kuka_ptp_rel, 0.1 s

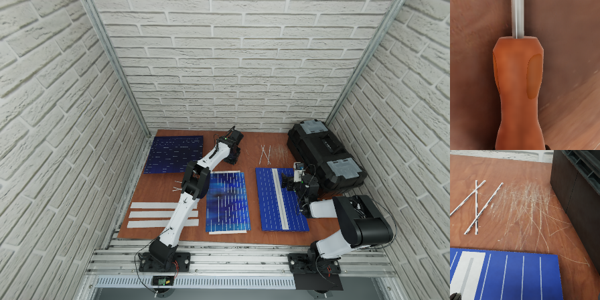R joints 5 89 19 47 3 -3, 380 -285 82, 92 1 -39, 4 -100 8, 94. L joints -29 153 140 -54 -2 -95, 526 11 20, 36 -17 -92, 84 -38 39, 28. Camera -122 63 878, 64 0 -77, 1 -100 0

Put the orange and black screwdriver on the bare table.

L: PTP_REL {A1 0.05, A2 0.33, A3 0.74, A4 -0.60, A5 0.11, A6 -0.01}
L: GRIP(21.3)
